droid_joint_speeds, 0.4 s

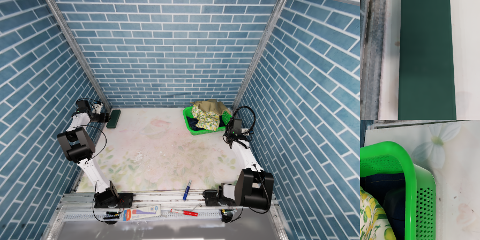R joints -10 73 50 -19 13 74, 359 -401 176, 68 -34 -65, -72 -15 -67, 55. L joints 25 120 101 -34 16 20, 512 492 136, 63 -1 -77, -1 -100 1, 88. Camera -142 -50 879, 65 -2 -76, -2 -100 1

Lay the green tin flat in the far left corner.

[0.00, 0.00, 0.00, 0.00, 0.00, 0.00, 0.42, 0.00, 0.01, 0.02, -0.01, 0.00, 0.00, 0.06]
